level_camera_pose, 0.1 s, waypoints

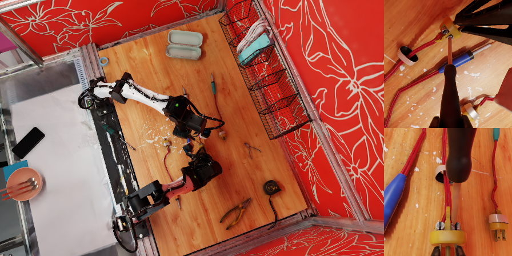R 54 1347 255, 8 59 80, 78 -54 32, 14. L -17 1261 315, 12 98 -14, -36 -9 -93, 18. Camera 1400, 1 97 26, 100 -1 0
R514837314508559580578446532014 L496815329512598486464491407018

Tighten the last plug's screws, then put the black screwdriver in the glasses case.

R514837313509560579579447531007 L495815329512598487465492407006
